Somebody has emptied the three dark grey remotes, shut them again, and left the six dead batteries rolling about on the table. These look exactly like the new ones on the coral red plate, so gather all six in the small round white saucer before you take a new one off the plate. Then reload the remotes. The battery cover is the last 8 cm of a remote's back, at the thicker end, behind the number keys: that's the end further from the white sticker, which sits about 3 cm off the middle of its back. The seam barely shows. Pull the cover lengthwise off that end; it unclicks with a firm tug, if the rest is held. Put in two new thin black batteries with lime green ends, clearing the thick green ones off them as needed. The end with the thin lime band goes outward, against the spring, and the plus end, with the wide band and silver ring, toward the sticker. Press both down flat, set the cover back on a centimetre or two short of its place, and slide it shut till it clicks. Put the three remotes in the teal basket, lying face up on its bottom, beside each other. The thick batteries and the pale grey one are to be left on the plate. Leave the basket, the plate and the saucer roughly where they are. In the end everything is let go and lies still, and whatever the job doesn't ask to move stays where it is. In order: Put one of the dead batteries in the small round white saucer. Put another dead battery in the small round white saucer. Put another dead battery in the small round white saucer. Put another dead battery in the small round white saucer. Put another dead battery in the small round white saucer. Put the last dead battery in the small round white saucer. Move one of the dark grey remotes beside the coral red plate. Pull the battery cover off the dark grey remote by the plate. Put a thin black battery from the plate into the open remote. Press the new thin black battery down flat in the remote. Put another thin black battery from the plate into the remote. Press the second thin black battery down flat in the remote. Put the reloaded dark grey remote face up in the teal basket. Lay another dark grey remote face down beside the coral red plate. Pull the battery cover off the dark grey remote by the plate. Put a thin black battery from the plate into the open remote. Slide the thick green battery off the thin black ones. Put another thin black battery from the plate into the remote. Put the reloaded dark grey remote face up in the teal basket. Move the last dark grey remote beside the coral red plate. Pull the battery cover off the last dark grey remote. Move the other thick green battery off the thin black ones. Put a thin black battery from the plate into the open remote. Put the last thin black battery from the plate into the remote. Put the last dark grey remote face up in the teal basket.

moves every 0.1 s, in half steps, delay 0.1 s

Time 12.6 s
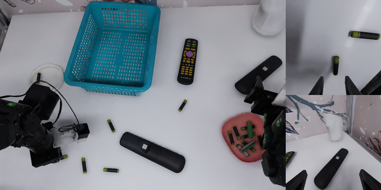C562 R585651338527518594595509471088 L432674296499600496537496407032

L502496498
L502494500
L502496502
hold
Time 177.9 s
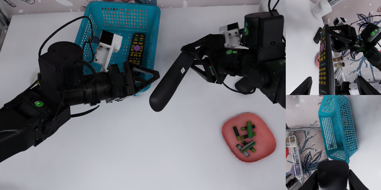C562 R523630346430554547545584471047 L501619324590531531541415466071

R568646451422532419490 L529622485554524592500
R572656449423534423490 L523628485560522585500
R572648449427534429490 L524622489563522577500
R566634449433534437490 L522616495563520565500
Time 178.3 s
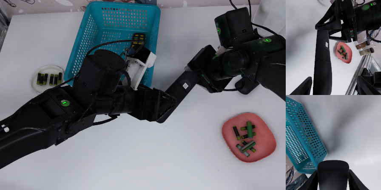C562 R528649342463588531565548442047 L509634318577556530561448440071

R560622453439532445490 L518620497561520559500
R552608458448530456490 L510620502552516548500
R546598460456528464490 L510608506548514538500
R539580466469522475490 L509588514535510524500
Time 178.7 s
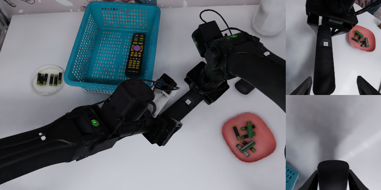C562 R534668338489599508566513426047 L513652314565567537562482423071

R529564471479518483490 L509576516527508515500
R519542477485514489490 L507568518518504507500
R517532477488510493490 L505570512512502503500
R515526477488508493490 L504550508508502502500
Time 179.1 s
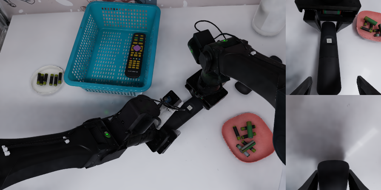C562 R537676337496600502562504421047 L513664315561568541559495420071

R513524477490508494490 L504530506506500502500
R513524475488508493490 L504510506506500502500
R513522473488508495490 L504508506
R513522475488506495490 L500514502
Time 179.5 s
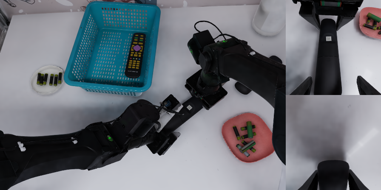C562 R537676337496600502561504421047 L513667316562566543559496420071

R513518475488504495490 L500516502
R509512482490504494490 L500516500
R507506486494502496490 L498512500
R506500492 L500504500
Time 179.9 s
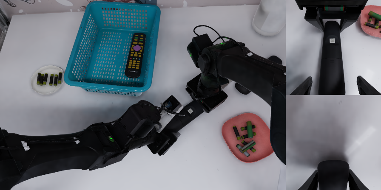C562 R538679335498600498559500419047 L513669316561567543559498419071

R502498496
hold
hold
R500496502
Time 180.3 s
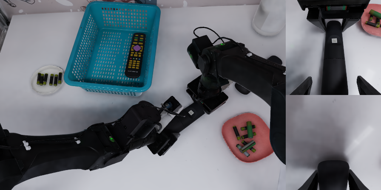C562 R539679334499600497559498419047 L513669316560567543559499419071

R500496502
R500496502
hold
R500496502
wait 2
R500504502
R500510502
R500512502
R498510504
R498506508
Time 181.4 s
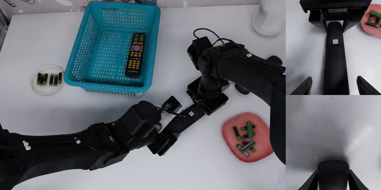C562 R539680333499600496559497419047 L513669316560567543559499419071

R498506508
R498506506
R498506506
R498506504
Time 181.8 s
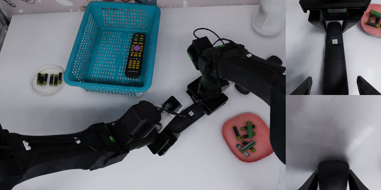C562 R539680334499600497559498419047 L513669316560567543559499419071

R500504502
R500504500
R500504500
R500504498
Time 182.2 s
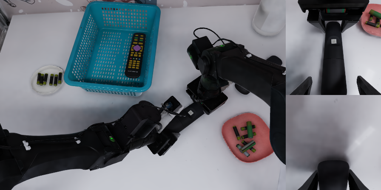C562 R538680334499600498559499419047 L513669316560567543559499419071

R500504498
R500504498
R500504498
hold
L508508506
L515514511
L515514511
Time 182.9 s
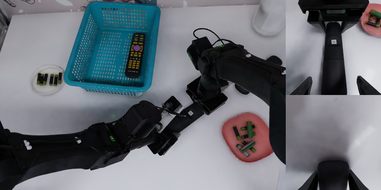C562 R538681334499600497559499419047 L514670316560567543559499419071

L510512510
L506508506
L506508506504502494500
L504510506504502494500
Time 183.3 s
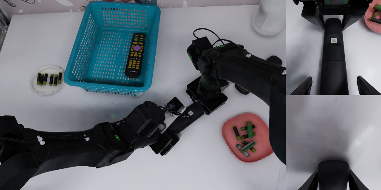C562 R538681334499600497559499419047 L515673317559569542559499419071

L502512504
L498518502
L496516500
L492514498
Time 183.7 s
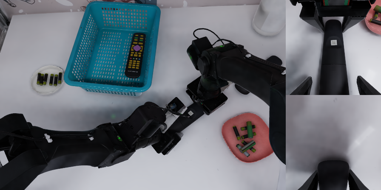C562 R538681334499600497559499419047 L516674318560567543559499419071

L492510498
L492508498
L492508498
L490510496
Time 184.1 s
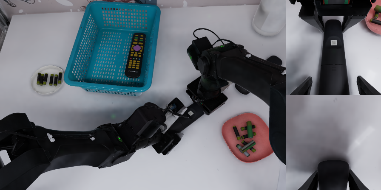C562 R538681334499600497559499419047 L517675318561566544559499419071

L492508496
L496504498
hold
L500500502500500500486
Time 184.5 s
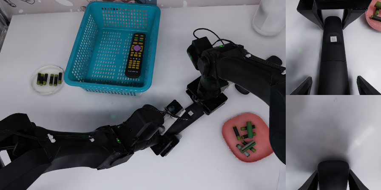C562 R538681334499600497559499419047 L516676317561567543559499419071

L498504500500500500486
L498504500498498500492
L498504500
hold
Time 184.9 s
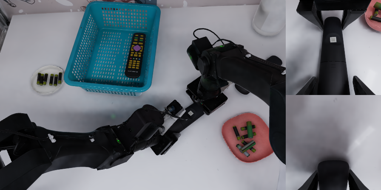C562 R538681334499600497559499419047 L516676317561566543558499419058

hold
hold
L498500500500500500460
L498498500500500500460
L500498500500500500460
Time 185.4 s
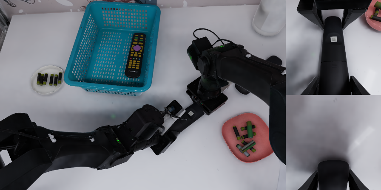C562 R539681334499600497559498420047 L516676317561566543559499419049

L500498500500500500460
L500498500500500500460
hold
R504506504504502496490 L496498496498500502490
R510514508506502492490 L490500492498500504490
R515516513508502490490 L483500489496500506490
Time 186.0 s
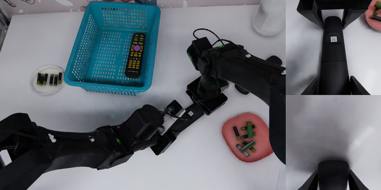C562 R538681334499600497559498420047 L515676317561567543559499419049

R521518515508500490490 L477498483496500506490
R527518517508502490490 L471498479496500506490
R531518521509502488490 L465498476496500506490
R533520523509500488490 L465498474496500506490
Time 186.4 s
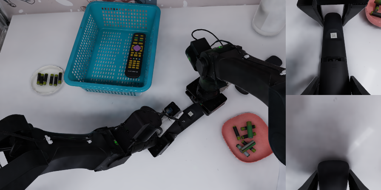C562 R538681334501600498559498420047 L513677315560568542558499419049

R537522526511500485490 L465500474496500506490
R537522528511500485490 L465500474496500506490
R539522528511500485490 L465498474496498506490
R541522530511500485490 L467498475496498506490
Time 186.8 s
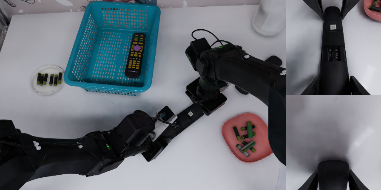C562 R538681334501600498560498420047 L509677312560569541558498419049

R541522530511500485490 L469498477498498504490
R541520530509500488490 L475496485
R541520530508500490490 L479496489
R539508528502500496490 L484492491502498500490
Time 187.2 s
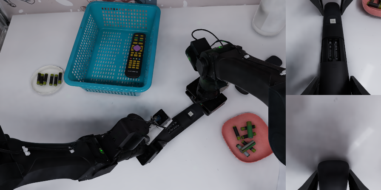C562 R538681334501600498560498420047 L506676310559569541558498419049

R537496526496502504490 L484488491504498498490
R535498524 L488488495
R525498519 L494486498
R512498509 L498484502
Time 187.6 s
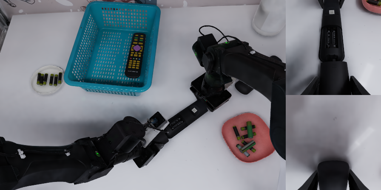C562 R542681337499600497558498419047 L504677308559570541558498419049

R506498506 L500482504
R506498506 L500482504
R506498508 L500482504
R506498508 L500484502
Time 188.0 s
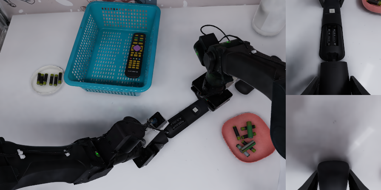C562 R542681337499600497559498419047 L504677308560569541558498419049

R506498506 L500490502
R504498504
hold
L500504496
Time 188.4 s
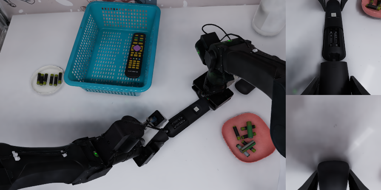C562 R543681338499600497559498419047 L504675309560568543559499419049

L500502496
hold
hold
hold
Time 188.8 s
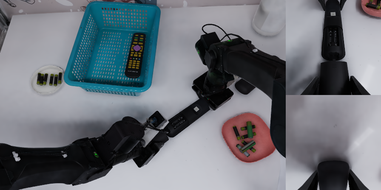C562 R543681338499600497559498419047 L504675309560568543559499419049

R500496502
R500494502
R500494502502500500524
R500496500500500500524
R500496500500500500522
hold
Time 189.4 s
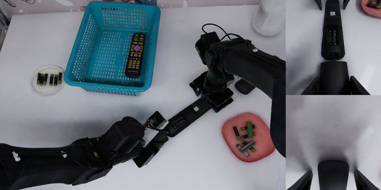C562 R543681338499600497559498419069 L504675309560568542559499419049

hold
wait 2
R502474498
R502450498
R513428483502478500500
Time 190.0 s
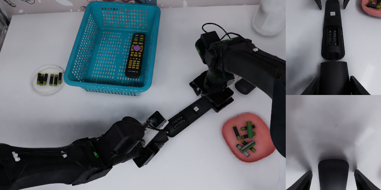C562 R543680338499600496559498419070 L504675309560568542559499419049

R524414463502456500500
R545424432502420500500 L498480498
R560442409500392500500 L494462496
R567468395498374498464 L458452496500492498490
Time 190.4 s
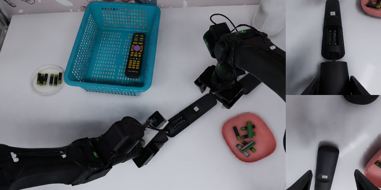C562 R547669333499600498575500434070 L503674308559568542559499419049

R568478399498364498464 L424454495500486500490
R552486420500370500481 L388470493498478502490
R541488436502378502500 L366488494494474506490
R526512459504414502500 L376500493494474508508
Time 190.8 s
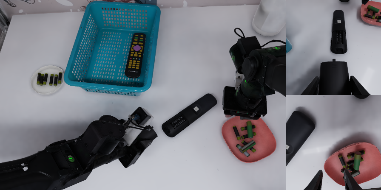C562 R559665318500600496599499487035 L492663307560564548564498423049

R517534471502446500500 L394504493492478508500
R505542488504472500500 L424510493492484508500
R500538502506484502500 L442516495492488508500
R498524508508492502500 L466520494492494508500
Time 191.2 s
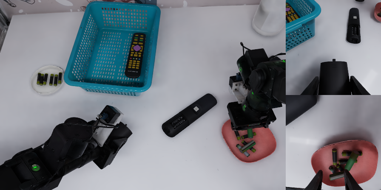C562 R562669312501600494599500515035 L477660307554564555572498431049

R498516508506494502500 L480520493494496506500
R498512504 L490516496494498506500
R500510502 L492512498
R500510500 L494508500
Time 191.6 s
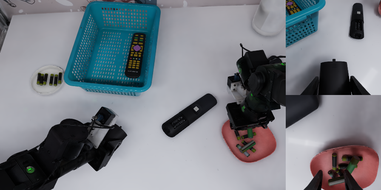C562 R562671313501600497598500517035 L474662306551567554574498432049

R500510498 L496506502
R498508498 L498504504
R498506498 L498502504
L498502504
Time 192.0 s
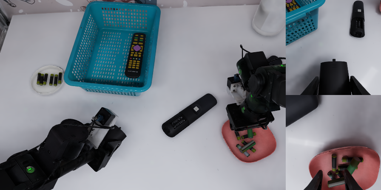C562 R562672313501600497598500518035 L474662306550568553574498432049

hold
hold
hold
L502496502
